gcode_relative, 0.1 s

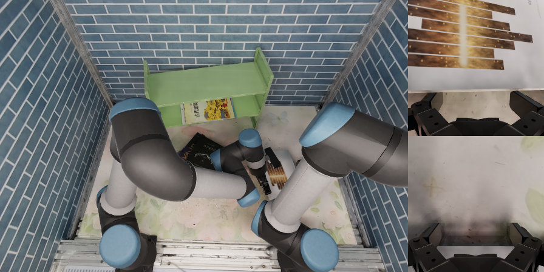R 302 -386 16, 4 -18 -98, -98 -19 -1, 85. L 275 -197 41, -24 -30 -92, -92 -22 32, 85. Camera -113 29 1000, 55 3 -83, 2 -100 -2

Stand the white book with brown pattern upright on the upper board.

T1 G91 G1 X0.0 Y0.0 Z0.0 A0.0 B0.0 C0.0 S84.9
T2 G91 G1 X0.0 Y1.4 Z1.2 A-3.2 B0.1 C-1.3 S84.9
